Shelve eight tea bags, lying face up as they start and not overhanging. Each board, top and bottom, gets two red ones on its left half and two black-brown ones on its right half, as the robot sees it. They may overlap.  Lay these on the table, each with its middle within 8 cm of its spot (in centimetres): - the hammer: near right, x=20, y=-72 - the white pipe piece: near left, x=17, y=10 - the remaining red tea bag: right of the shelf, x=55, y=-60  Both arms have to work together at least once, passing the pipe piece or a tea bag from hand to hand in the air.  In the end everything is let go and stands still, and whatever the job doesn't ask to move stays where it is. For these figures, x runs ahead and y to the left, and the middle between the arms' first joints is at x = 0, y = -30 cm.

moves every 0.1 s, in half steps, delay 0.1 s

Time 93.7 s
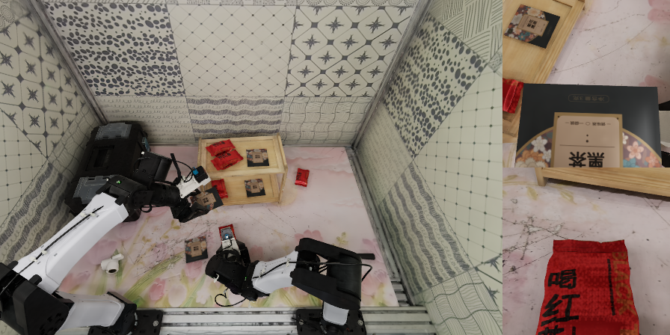C551 R486711335478554581595495529049 L467664348564571529546495411074

R516478539504498511500 L551434580519472488500
R515476541504498511500 L555442583519472488500
R515474542504498511500 L556446587520472486500
R513474540504498511500 L554450585522474487500
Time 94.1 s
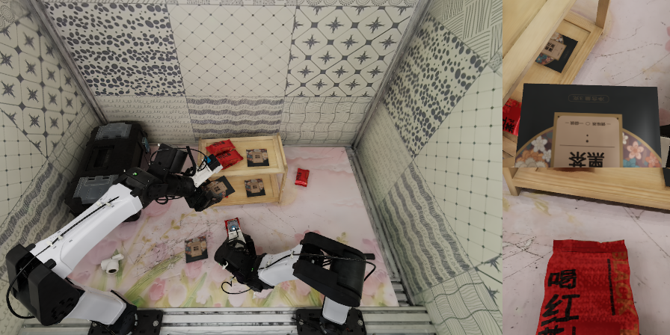C551 R490712342479554581596495528049 L476661356561570536555495416074

R510474543504498511500 L558452587522474487500
R508474547504498511500 L560452588524474487500
R506476545506498510500 L556446585524476485500
R500476545506498510500 L554448585524476485500
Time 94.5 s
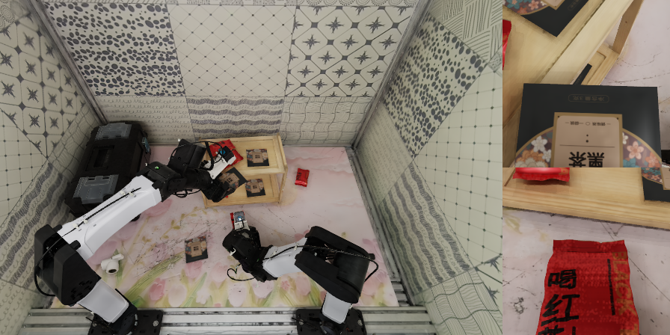C551 R495711350481554582597495526049 L485662366558569543562496422074

R490478541506496510500 L549446581522478485500
R487480540504496509500 L546444576522480485500
R483480537504496509500 L540446567522482487500
R480478526504496509500 L527446551519486488500
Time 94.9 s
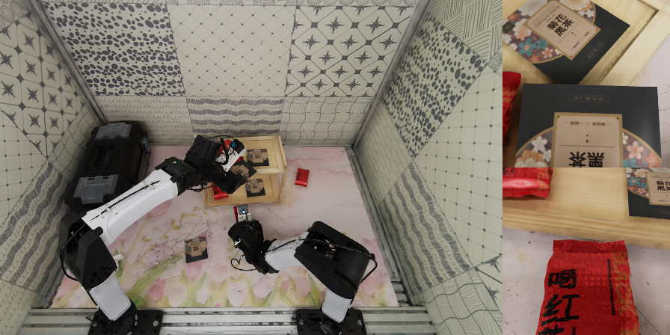C551 R497711356481554582597496525049 L492663374555567549568497427074

R481478520504496509500 L524446547519488488500
R481480518504498507500 L521446544519490488500
R483480521504498507500 L523448544519490488500
R483482521504498507500 L523450542519492490500
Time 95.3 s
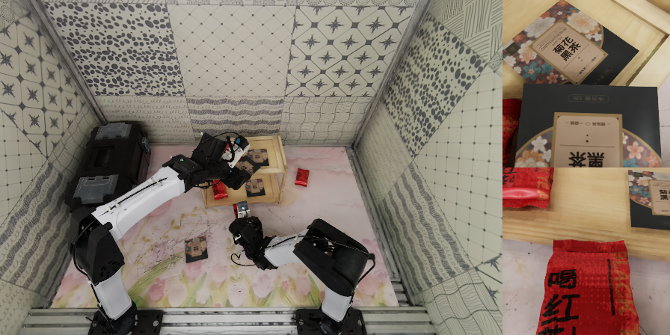C551 R496711358480554582597496526049 L496663378554566552570498429074

R483482519504498507500 L521450540517492490500
R484482517504500507500 L520448538517492488500
R484480517506500510500 L518450537517492490500
R486480517506500510500 L517450535517492490500
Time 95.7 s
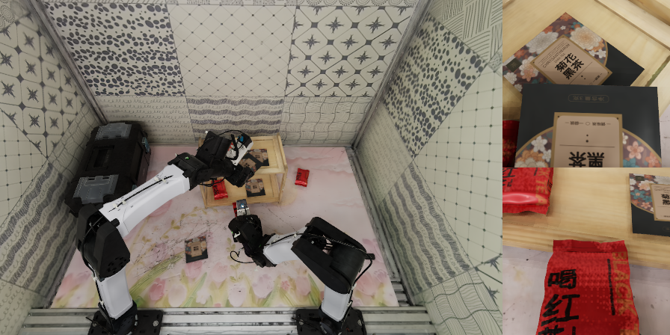C551 R495711360480554582596496526049 L498663381554566553572498430074

R487482513504500509500 L516450530517494490500
R485480513504498507500 L511452525517494490500
R483478510506498508500 L509452523517496490500
R486480509504498507500 L509452525517496490500
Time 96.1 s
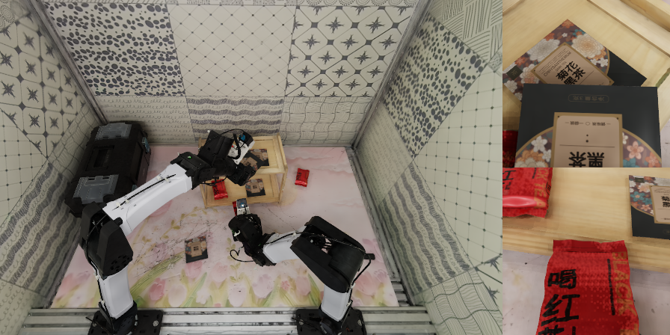C551 R495711361480554582597496526049 L499662382553565554572498431074

R488482509504500507500 L507452522516496491500
R488480507504500509500 L507452522516496491500
R490482508504500507500 L508456520514496491500
R493486504503500507500 L507468516510498492500
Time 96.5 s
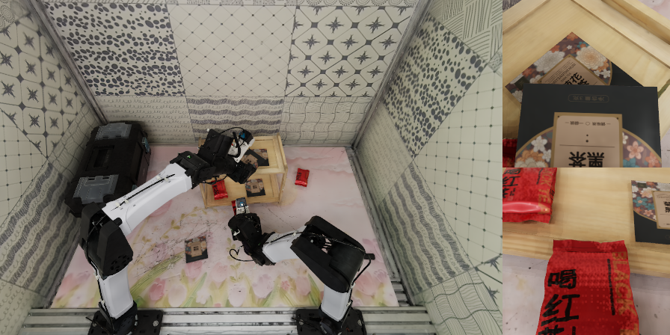C551 R495710361479554582596497526049 L499660383554562557573499432074

R495490505 L503484507505498495500
R497492503 L501494502
R498494501
R500496500
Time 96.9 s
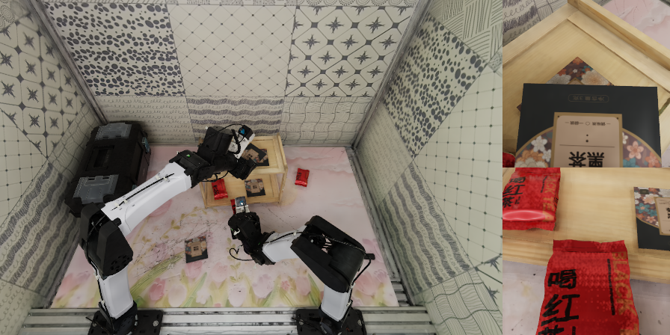C551 R494709362478553582596498527049 L500656385555558560574500433074

R500496500
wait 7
R495502519
R489508540
R484516560
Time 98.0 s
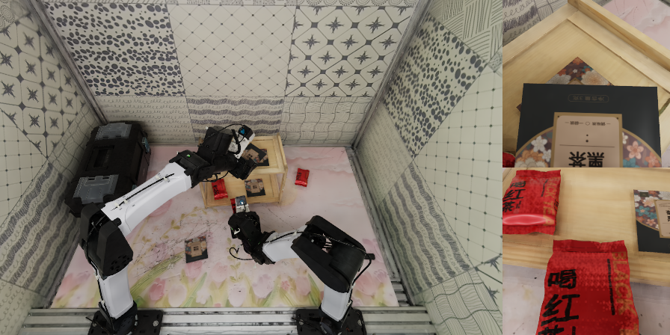C551 R493708363478552583597500526049 L500656385555558560574500433074

R481532563
R484542560496496491500
R482538558498494491500
R480532559498494491500
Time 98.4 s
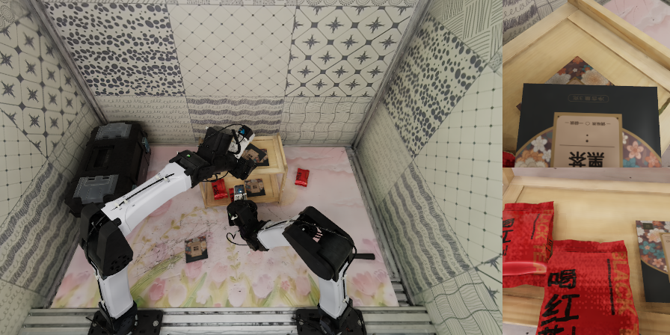C551 R491708375479550584597502524049 L500656385555559560574500433074

R480528561497494493500
R481528553496494493500
R488534542494494490500
R494544525493494488500
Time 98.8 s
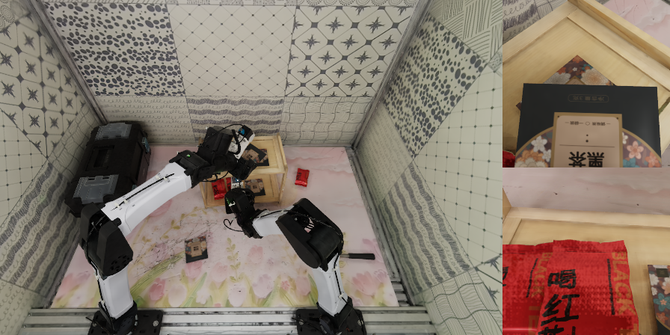C551 R487707386477548585597503524049 L500657385555559560574499433074

R495544519493496488500
R498540508493496488500
R500538502494496490500
R501538496494496490515
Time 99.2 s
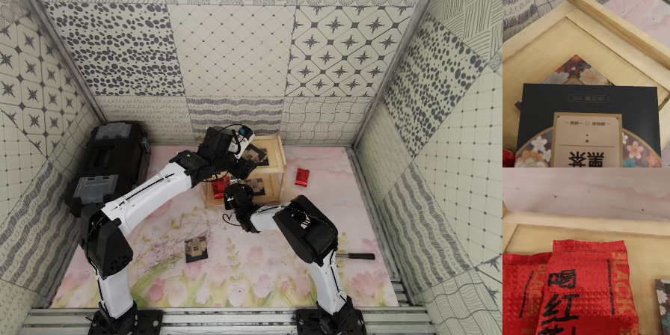C551 R486709390477549584597503525049 L500657385555559560574499433074

R503538495494496490515
R506534483494498490510
R509532471494498490500
R516528448494498490500
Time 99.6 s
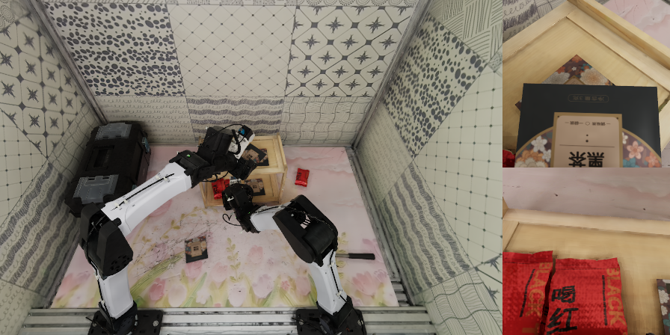C551 R486709389477549584597502525063 L500657385555559560574499433074

R527524428494500492500
R526500416
R520474414
R521468417
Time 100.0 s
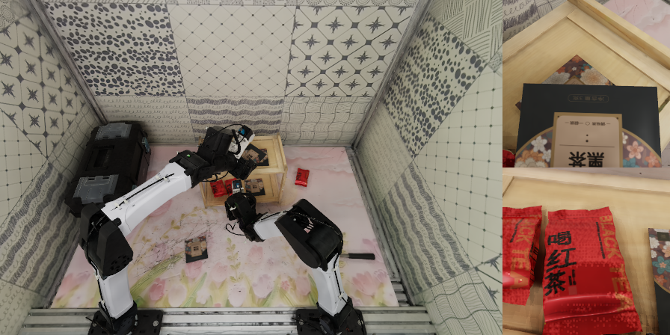C551 R490713379478554581596499527063 L500657385555559560574499433074

R524466422504504501500
R519470420504506501529
R513478417502506499529
R497492415503506497515
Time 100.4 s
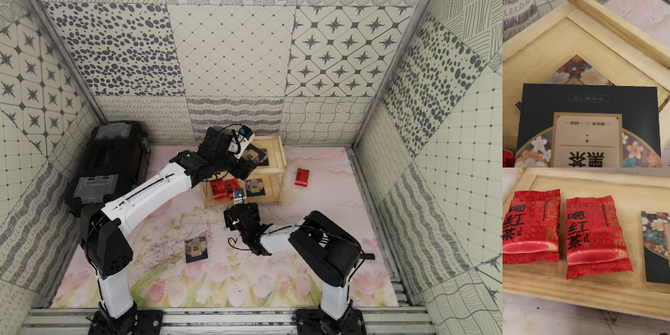C551 R491706367475551582596501528085 L500657385555559560574499433074

R486502419501506494500
R476510427501508494500
R473514432501510494500
R467514439501512494500
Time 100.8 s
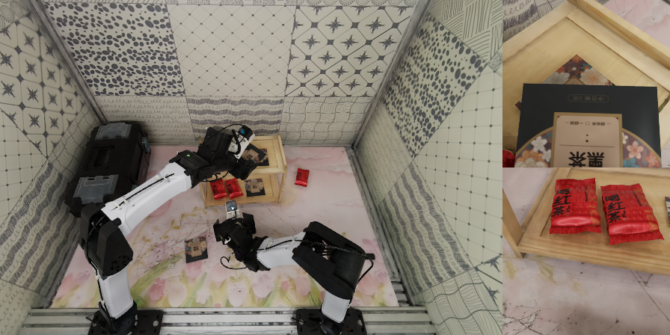C551 R484704354473550583595501530092 L500657385555559560574499433074

R462516444503512495500
R462522442503512495500
R469528439502512492500
R471528438502512492500
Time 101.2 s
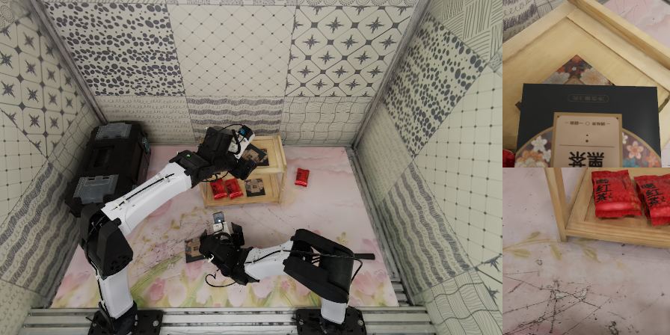C551 R475704344473548583595502530092 L500657385555559560574499433074

R469526439504512493500
R471528438506512491500
R476530437506512491500
R495526458504510491500
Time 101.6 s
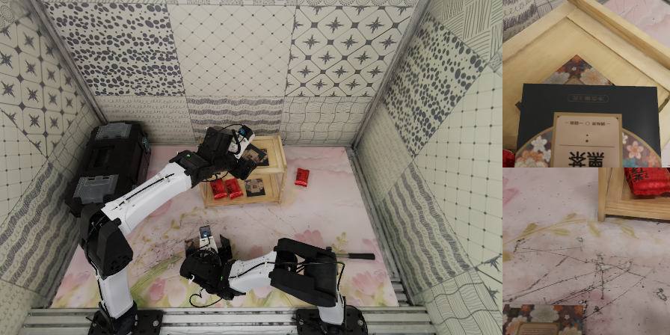C551 R465706333473547584596503529092 L500657385555559560574499433074

R500522465504510491500
R501520469505510489500
R494522466507510489500
R499522467505506489500
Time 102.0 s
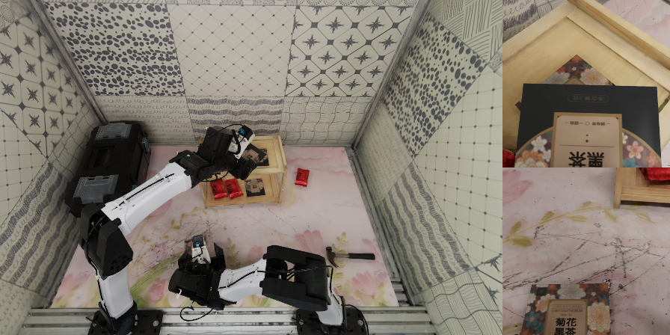C551 R460707327474547585596504527092 L500657385555559560574499433074

R508524473505506487500
R513520480507506487500
R508518481507506489500
R506518481507506489500
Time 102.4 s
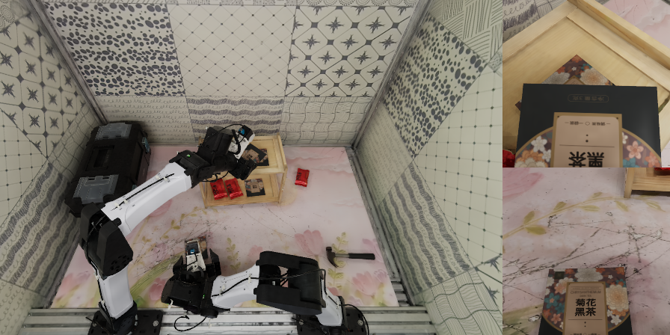C551 R458708323475547585596504527092 L500657385555559560574499433074

R506518483507506489500
R508518483507504489500
R510518484507504487500
R513516489507504487500
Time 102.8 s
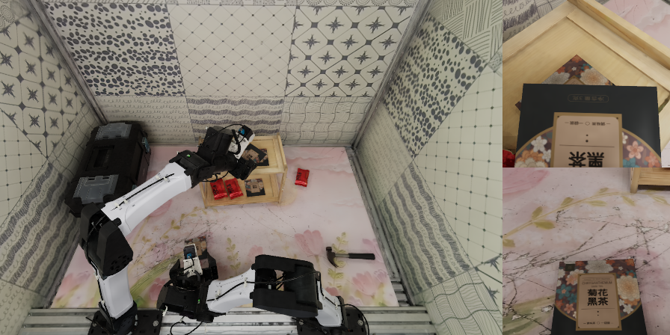C551 R456709321475547585596504526092 L500657385555559560574499433074

R514514493507504487500
R517514496507504487500
R517514496507504487500
R515514495507504489500
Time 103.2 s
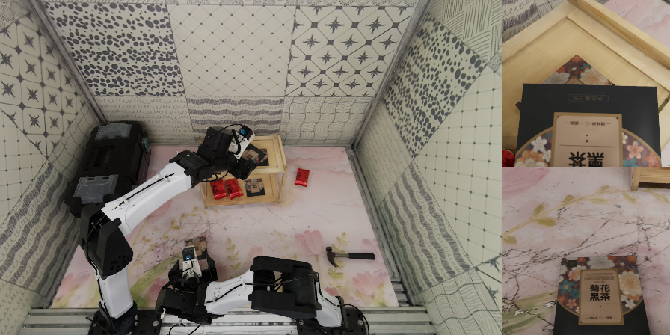C551 R456709320476546585597504526092 L500657385555559560574499433074

R515514495507502489500
R515514497505502489500
R512508501504502493500
R508504502
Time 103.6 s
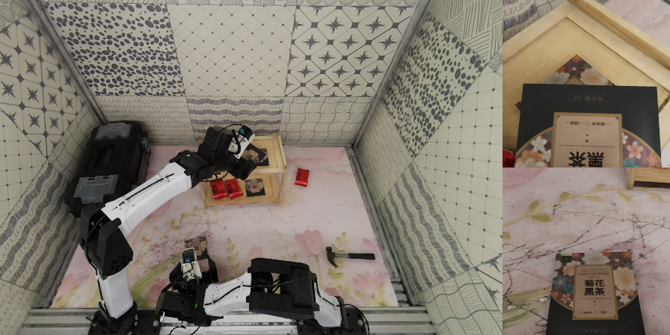C551 R457710319478546586597500525092 L500657385555559560574499433074

R504502501
hold
hold
hold
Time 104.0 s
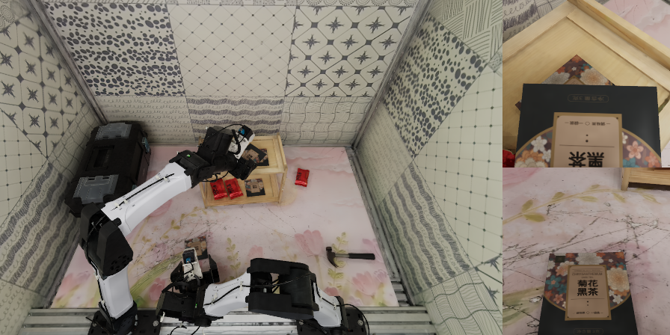C551 R458711320479545587597498524092 L500657385555559560574499433074

R493514523
R486524550
R485534556
R486538552
R483528527497494503500
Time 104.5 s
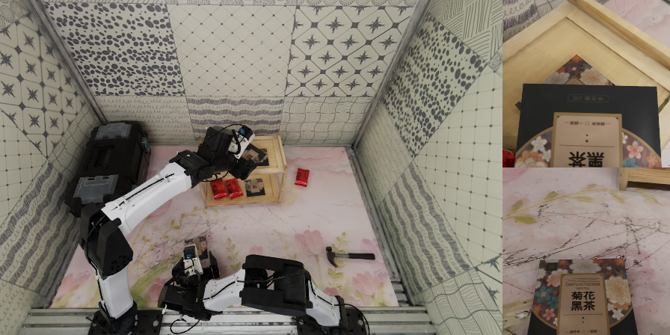C551 R458715325482544588598496522092 L500657385555559560574499433074

R482520508497492505500
R485514501495492503500
R492516500495492503500
R494520499496494501500 L516502518
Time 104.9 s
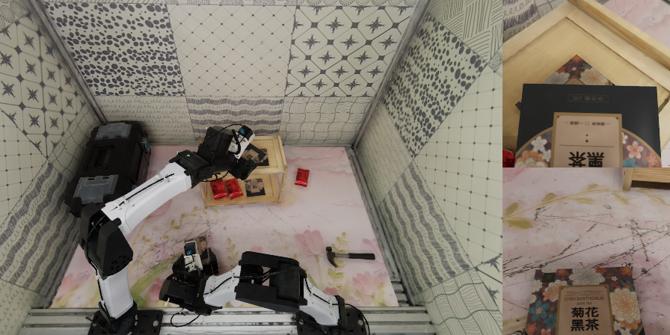C551 R456717328481543588597498522092 L500657385555559560574499433074

R496524499496494501500 L533504536
R496524501496496499500 L547514552
R498522501496496499500 L553538555495502505500
R498518501496496501500 L544554541492500506500
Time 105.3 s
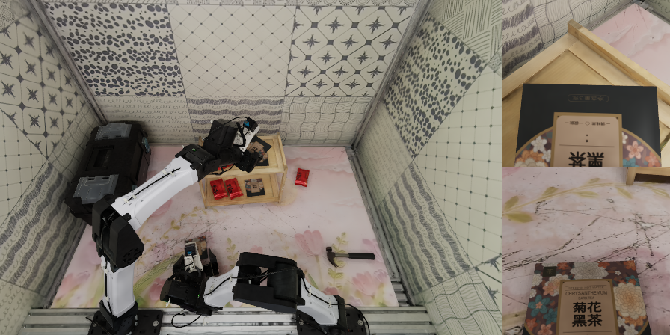C551 R456719328480544588597498523092 L505653391556555562574500433074

R496512501496496501500 L532556530492500506500
R498512500496496501494 L516550512492500506500
R498512500496496499494 L510536509495500505500
R498512500496496499489 L505526505
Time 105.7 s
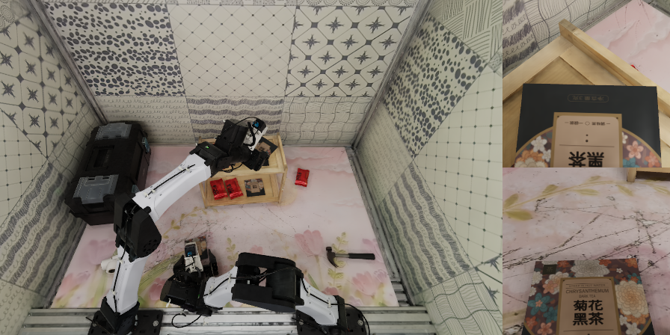C551 R456720328480543588597498523088 L510659396555558560574500432074

R498512500494496499489 L503520505
R500512500494496499489 L501522502497500503514
R502512500497496497489 L501522502497500503512
R504490499497496495489 L500512500497500503507
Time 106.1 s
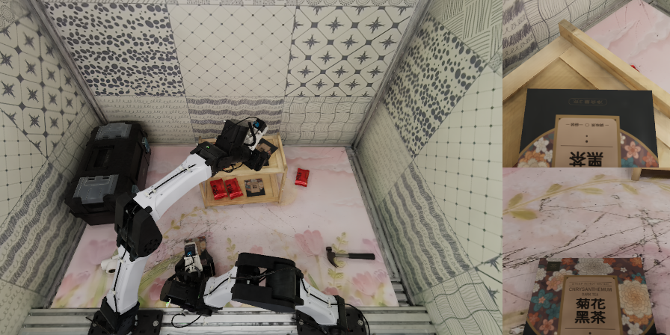C551 R455720328479544587597500524075 L511659396556557560574500432082

R502470499497496495494 L497500497
R517444506497498495494 L484486482
R529420515499500498494 L472476469
R528414519500502500504 L469478466
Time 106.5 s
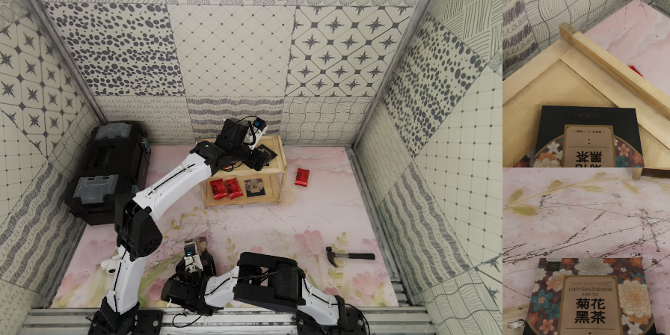C551 R457719327478546586597497526074 L510659396555558560574500432086

R539424534503506505500 L454468450500496500500
R554444541503506505500 L444460440502494499500
R564462544503506505500 L442464439503494497500
R561462547506506510500 L446464442508490494500
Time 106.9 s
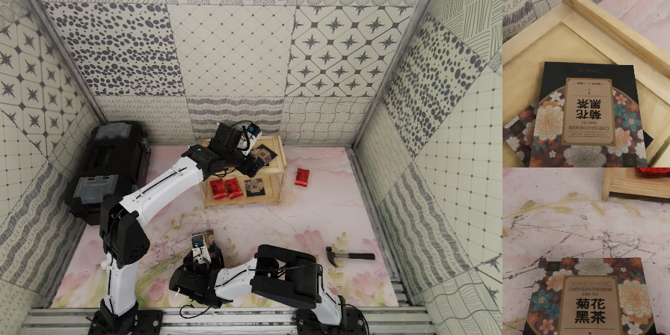C551 R465713332482547586597494524074 L504659388553562558574500433086

R553458547507506514500 L446474442508488492500
R545456545509504516500 L449486445508486494500
R547456546508506518500 L449490447508484492500
R549456546510504519500 L446492448510482492500
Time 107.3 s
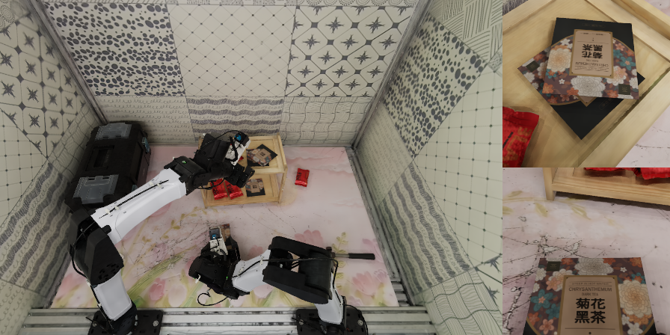C551 R478714339486548587598491521074 L495659378550561561577500436086

R546456541510504519500 L448496451510482492500
R548456542510504519500 L447502453510480492500
R550454540510504519500 L449508455510478492500
R549454538510504519500 L450516460510478492500
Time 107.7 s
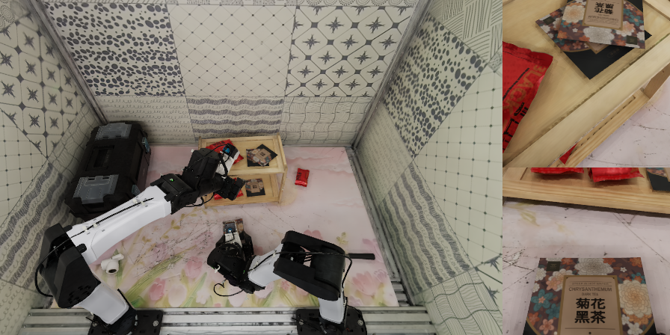C551 R490714344488547587598492518074 L488661369546560566582501442086

R551454537510504517500 L450522460510478492500
R551454537512504517500 L447526461510476492500
R550456534510504517500 L451524464510478492500
R547456546512504517500 L451526464510476492500
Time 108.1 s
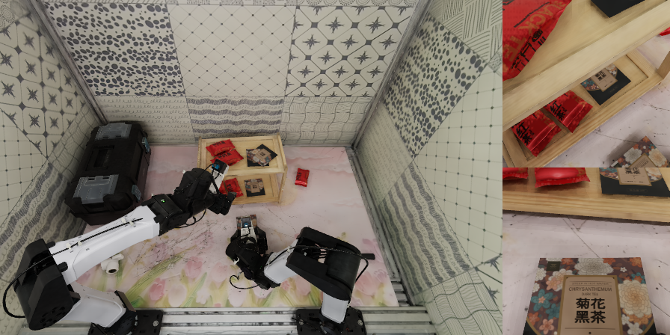C551 R502714349491547588599492514074 L480668361540559570586502449086

R545456556512502517500 L449528463510476492500
R538458558513502515500 L451528464508478494500
R519456560513500513500 L449532463508478494500
R498454563513498513500 L447536463510476492500
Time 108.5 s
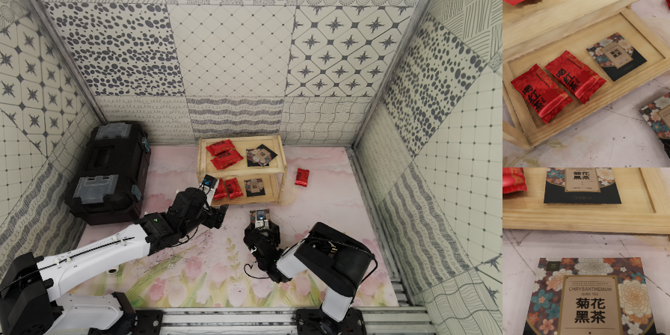C551 R514714356495547588599493510074 L474675354534557575590502457086

R488456559513498513500 L451536464510478494500
R481460545513498513500 L450536466508478494500
R481464530511498513500 L455528473508480494500
R481466520510498511500 L457528474508482494500
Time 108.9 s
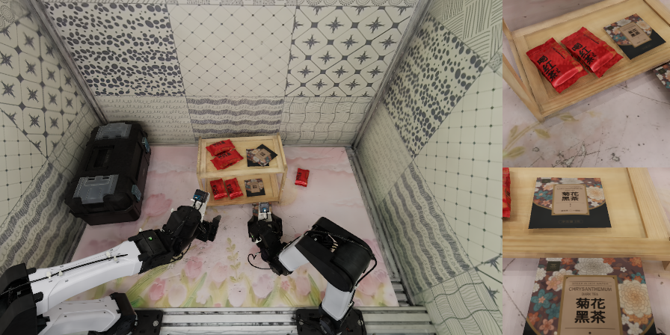C551 R515713362493545589599495510074 L467682348529555578593502464086

R483466519510500511500 L462524477507484496500
R485464519510500511500 L473516485507486496500
R485464519510502511500 L474512490505488495500
R488468516510502511500 L476512490505490497500
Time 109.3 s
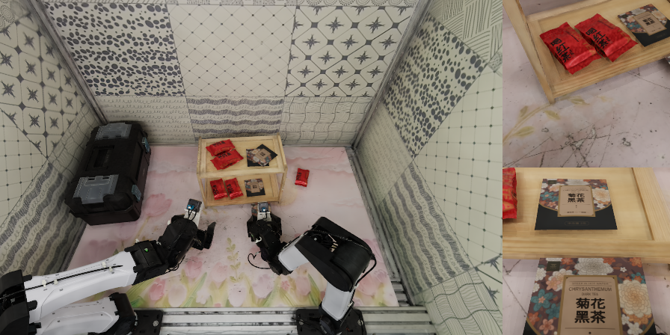C551 R514712362492545589599495512074 L463686344525553581595502469086

R491474510508502508500 L474514488505490497500
R497482505505502505500 L478514487504492499500
R499488504 L478514489502492499500
R500490502 L478514489502492499500
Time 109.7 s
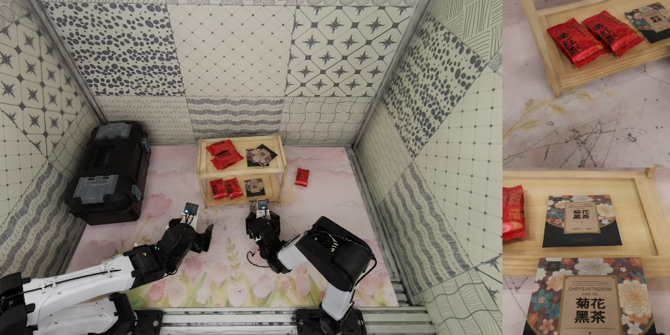C551 R512709364491542590599498511074 L462688342524552582596501471086

R502494500 L478514489502492499500
L480512489502494499500
L483508494
L486506497
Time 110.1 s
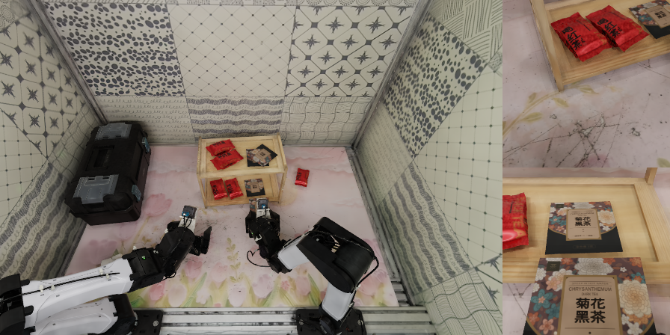C551 R512708364490541591599499511074 L460689341523552582596501473086

L488506497
L486506497
L486508497
L488506497
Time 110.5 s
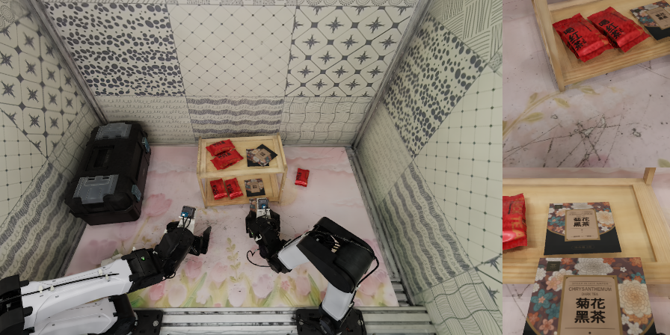C551 R512708364491541591599499511074 L460690341522551583596501473086

L494502501
hold
hold
hold
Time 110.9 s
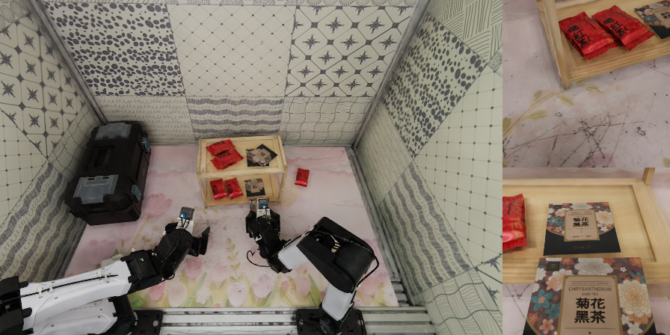C551 R512708364491541591599499511074 L459690341522551583597501474086

hold
R499506520
R499510541
R494512562
R488520567499494498500
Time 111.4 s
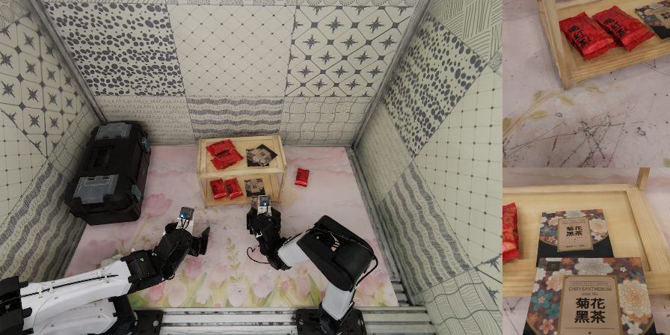C551 R513707368493540591600500508074 L459690341522551583597501475086

R483522566499492498500
R481520565499490498500
R478516569499490498500
R478514569499490498500
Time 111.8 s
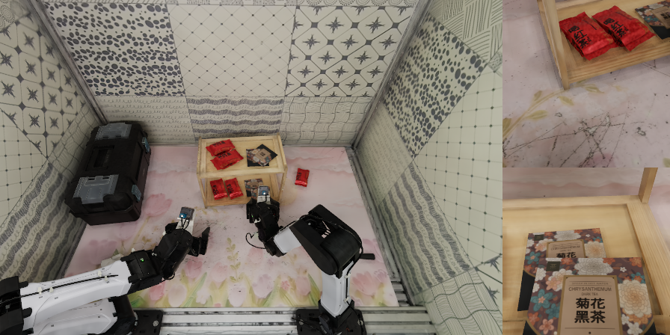C551 R513709379494540591600500506074 L459690341522551583597501475086

R480516559497490497500
R483522547495490495500
R486528532493490494500
R489532522491490494500
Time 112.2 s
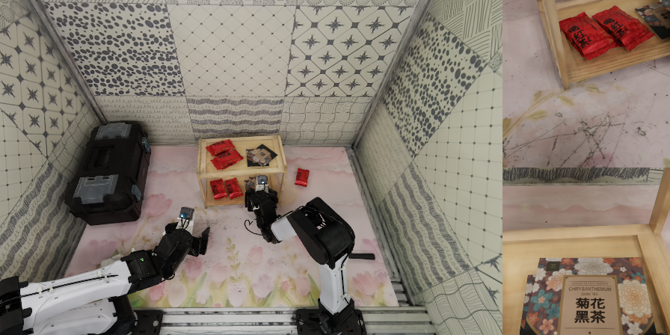C551 R511707389493538592600502507074 L459690341522551583597501475086

R491532510491492494500
R491530504493492494500
R492528500493492494514
R492528500495492495512
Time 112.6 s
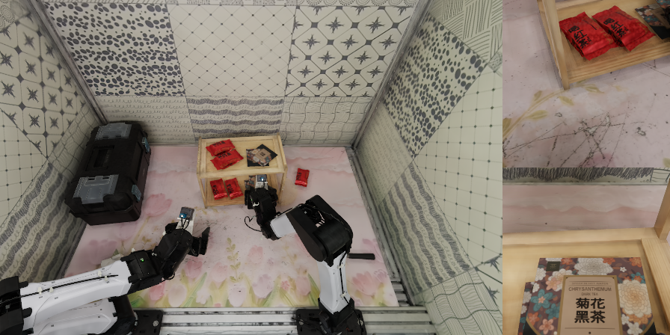C551 R511708392492539592600501508076 L459690341522551583597501475086

R493524488495494495508
R495520478495494495500
R499514452497496495500
R506512432497496497500
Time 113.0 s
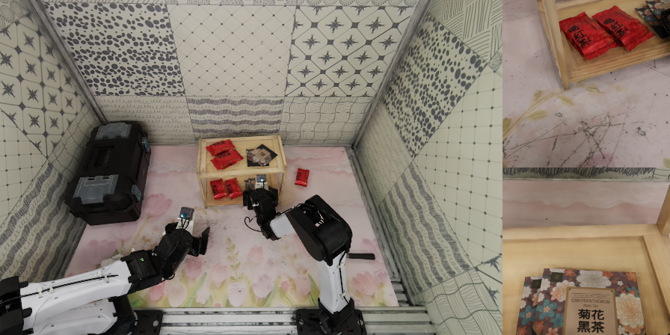C551 R511710391492540591600500509086 L459690341522551583597501475086

R505492417
R502466422505498503500
R503454425507502504500
R505456425507502504500
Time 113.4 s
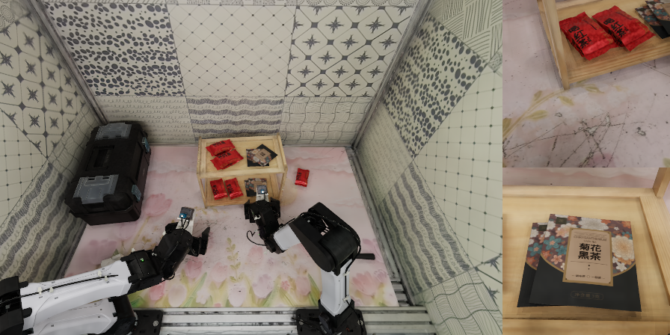C551 R512710378491543590599497512086 L459690341522551583597501475086

R514462423501498502500
R524470422498494501500
R542472434494488499500
R551474442490482498500
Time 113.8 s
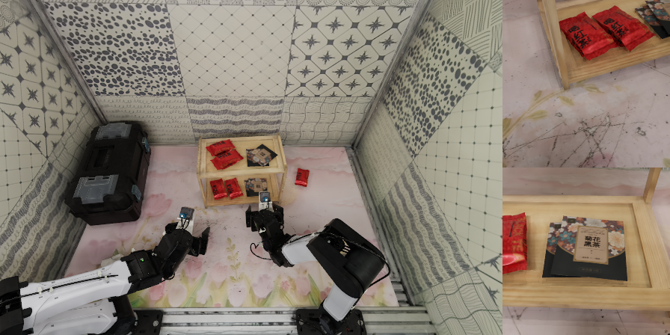C551 R514702366487540591599500514086 L459690341522551583597501475086

R558480454489476495500
R562486461485472492500
R558496456484466490500
R551504448482462490500
